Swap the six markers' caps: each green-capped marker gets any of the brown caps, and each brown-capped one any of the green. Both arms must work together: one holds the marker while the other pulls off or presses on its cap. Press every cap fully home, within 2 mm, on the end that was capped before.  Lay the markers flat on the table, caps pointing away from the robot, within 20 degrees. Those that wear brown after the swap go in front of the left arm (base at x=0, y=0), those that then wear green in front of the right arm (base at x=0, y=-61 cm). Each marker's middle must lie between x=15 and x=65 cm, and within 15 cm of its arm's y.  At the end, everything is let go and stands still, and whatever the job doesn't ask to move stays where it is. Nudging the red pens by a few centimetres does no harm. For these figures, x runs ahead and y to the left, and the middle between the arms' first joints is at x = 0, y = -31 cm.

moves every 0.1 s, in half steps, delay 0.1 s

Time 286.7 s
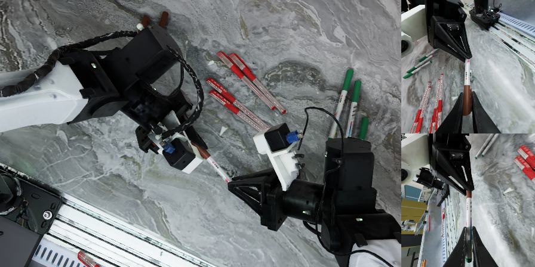C582 R514671255417551521554569547009 L502672268567557453430527434013

R491442579552498506492 L526446422474532472490
R491442579552498506492 L526446422476532472490
R491442579552498506492 L526446424476532472490
R492452565544498504492 L522456435479528475490
R494460552535498503492 L516464446484524479490
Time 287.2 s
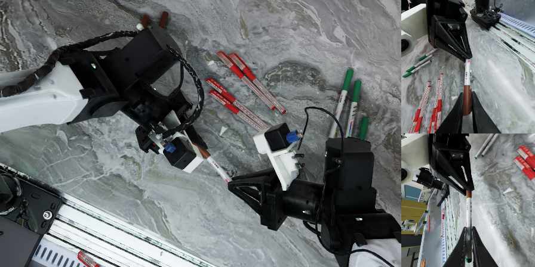C582 R514672255417551521554569547009 L502672268567558453431527433013

R495470540527500503492 L512472457487520484490
R497480527519500503492 L508480470490514488490
R499488515511500502492 L504488479495512493490
R499494504502500502492 L501496485497508496490
R500498498498500500492 L498502492500506500490
R500502492494502501492 L497506496500502502490
R502506487490502500492 L496508501503502504490
R501506485490502500492 L496510503503500506490
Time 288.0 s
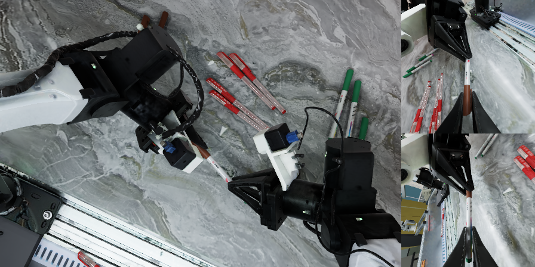C582 R514672255417551521554569547009 L502673268567558454430527433013

R501508484488502500492 L497510505503500506490
R503510481486502501492 L495512507503498506490
R502504487492500500492 L498506500503500504490
R499500494496500501492 L501502496500502500490
R499500494 L501502496
R499500494
R499500494 L499502496
R499500494 L499502496
R499500496 L499502496
R501500496 L499502496
R499500496 L499502496
R499500496 L499502496
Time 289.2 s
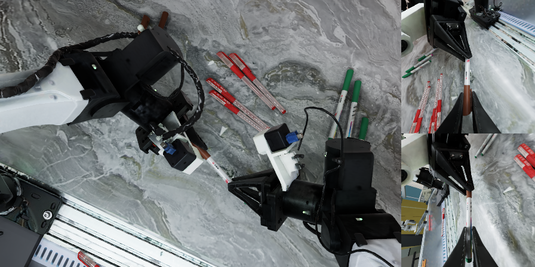C582 R514672255417551520554570547009 L502673268567558453430527434013

R499500496
hold
hold
hold
L498502500498502500518
